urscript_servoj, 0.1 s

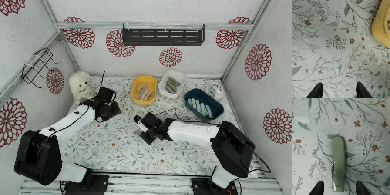R joints 54 100 61 -26 0 2, 236 28 55, 29 38 -88, 80 -60 0, 46. L joints -16 84 57 -34 -3 -42, 340 206 115, 48 -13 -87, 35 -88 33, 45. Camera -102 6 792, 63 3 -77, 3 -100 -1
servoj([0.9373, 1.7382, 1.0568, -0.4571, -0.0081, 0.0359]) # right
rq_move(132) # right
servoj([-0.2854, 1.4631, 0.9950, -0.5995, -0.0449, -0.7380]) # left
rq_move(133) # left

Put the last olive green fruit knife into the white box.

servoj([0.9543, 1.7783, 1.0875, -0.4491, 0.0085, 0.0678]) # right
rq_move(133) # right
servoj([-0.2563, 1.4106, 0.9997, -0.5892, -0.0451, -0.7042]) # left
rq_move(132) # left
